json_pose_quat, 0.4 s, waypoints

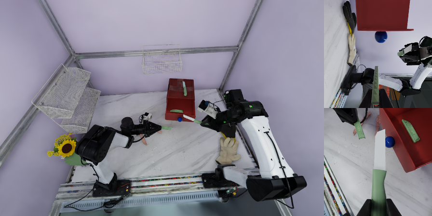R 218 -205 281, 30 55 -78, 84 -55 -6, 17. L 268 24 177, 0 -100 1, 3 1 100, 6. Camera -126 19 847, 63 -3 -78, -7 -100 -2
{"right": {"position": [0.218, -0.205, 0.281], "rotation": [0.183, -0.834, -0.440, -0.278], "gripper": 0.017}, "left": {"position": [0.268, 0.024, 0.177], "rotation": [0.709, 0.705, 0.012, -0.009], "gripper": 0.006}}

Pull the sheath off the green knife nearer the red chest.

{"right": {"position": [0.263, -0.207, 0.324], "rotation": [0.145, -0.875, -0.325, -0.328], "gripper": 0.000}, "left": {"position": [0.262, 0.029, 0.178], "rotation": [0.709, 0.706, 0.005, -0.012], "gripper": 0.000}}
